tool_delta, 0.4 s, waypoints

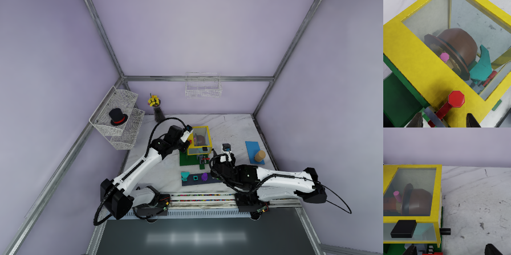R 163 627 325, -9 34 94, 100 0 9, 55. L -25 658 409, 44 72 54, 77 1 -64, 37. Camera 892, 1 78 62, 100 -1 0

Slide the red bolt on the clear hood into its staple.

R499500501500499500501 L505502424498502501501
